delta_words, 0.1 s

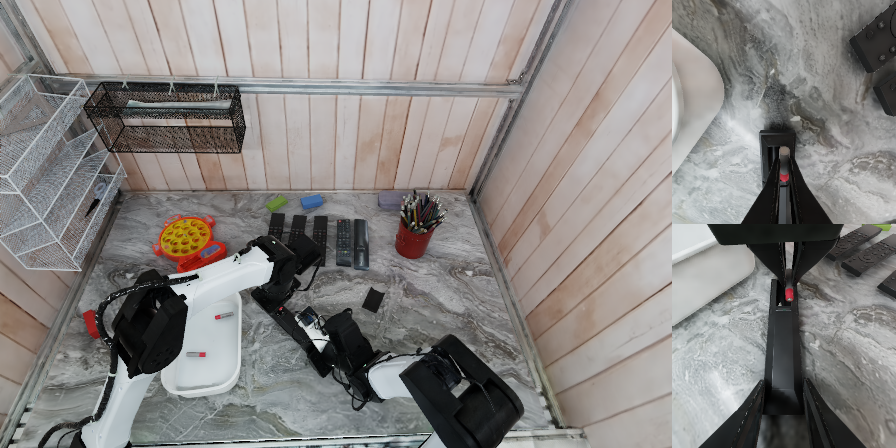R -31 859 353, -57 64 51, 67 0 74, 40. L -124 837 446, -16 97 19, 66 -4 75, 9. Camera 879, 3 77 64, 100 -3 0

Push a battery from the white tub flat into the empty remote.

R right 0 close 13 L right 1 down 1 near 3 tipaway 0 close 9
